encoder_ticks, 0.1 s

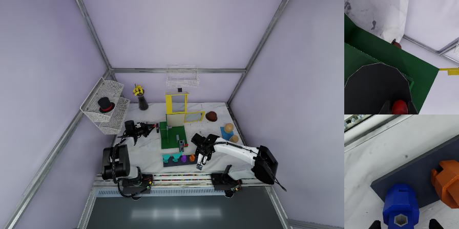R joints 49 78 50 -61 0 -105, 137 -141 74, 0 0 -100, 43 90 0, 43. L joints 10 83 34 16 59 -84, 348 216 153, 57 -78 -27, 47 4 88, 16. Camera -126 80 892, 62 -2 -78, -2 -100 1
2607,2939,2619,1351,2051,855,43,2158,2989,2437,2227,2719,1087,16

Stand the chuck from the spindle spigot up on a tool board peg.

2608,2928,2653,1303,2051,856,44,2158,2989,2437,2227,2719,1087,1
